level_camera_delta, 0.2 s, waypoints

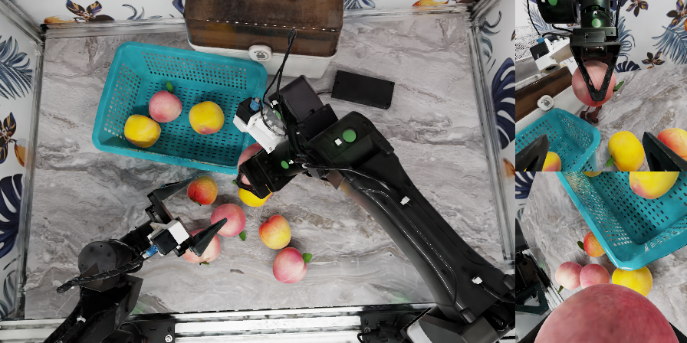R -15 596 110, -57 82 -7, 63 49 60, 78. L -106 594 52, 84 -1 55, 52 32 -79, 92. Camera 787, -2 98 18, 100 2 0

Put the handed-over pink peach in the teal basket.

R500500500500500500459 L501499503500499500501
